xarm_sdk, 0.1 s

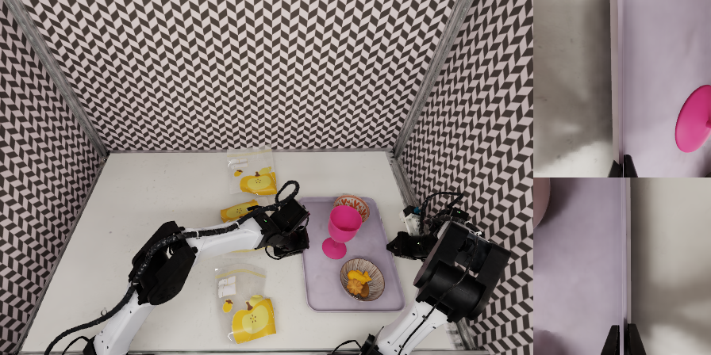R 311 -436 33, 38 38 -84, 0 -91 -41, 3. L 311 -167 34, 19 -48 -86, 2 -87 49, 2. Camera -102 -70 868, 64 1 -77, 0 -100 -1
right.set_servo_cartesian([310.8, -436.2, 32.7, -154.2, -20.4, -9.8])
right.set_gripper_position(24)
left.set_servo_cartesian([310.9, -167.0, 34.3, 150.3, -8.8, 6.1])
left.set_gripper_position(19)

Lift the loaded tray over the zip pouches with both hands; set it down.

right.set_servo_cartesian([311.2, -428.7, 10.4, -150.6, -20.1, -11.0])
right.set_gripper_position(0)
left.set_servo_cartesian([312.3, -159.0, 5.9, 153.9, -9.6, 6.0])
left.set_gripper_position(0)
